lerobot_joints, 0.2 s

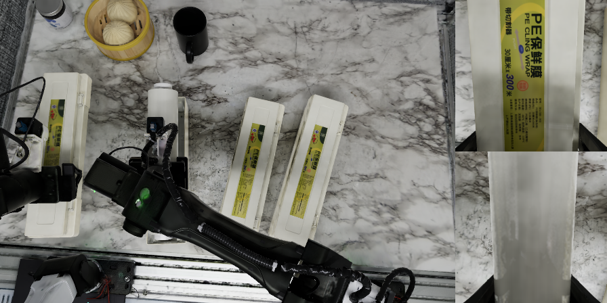R joints 68 130 116 -59 22 60, 250 144 106, 47 9 -88, 8 -99 -6, 63. L joints 14 58 51 -64 3 9, 206 347 149, 32 3 -95, 7 -100 0, 83. Camera 143 -1 780, 21 2 -98, 7 -100 0
{"right_j1.pos": 68.3, "right_j2.pos": 130.1, "right_j3.pos": 116.4, "right_j4.pos": -59.3, "right_j5.pos": 22.3, "right_j6.pos": 60.3, "right_grip.pos": 68, "left_j1.pos": 13.8, "left_j2.pos": 58.4, "left_j3.pos": 51.5, "left_j4.pos": -63.8, "left_j5.pos": 2.9, "left_j6.pos": 8.9, "left_grip.pos": 89}

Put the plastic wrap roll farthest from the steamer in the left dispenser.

{"right_j1.pos": 68.5, "right_j2.pos": 133.8, "right_j3.pos": 117.2, "right_j4.pos": -62.1, "right_j5.pos": 21.3, "right_j6.pos": 60.3, "right_grip.pos": 48, "left_j1.pos": 13.8, "left_j2.pos": 58.4, "left_j3.pos": 51.5, "left_j4.pos": -63.8, "left_j5.pos": 2.9, "left_j6.pos": 8.9, "left_grip.pos": 75}
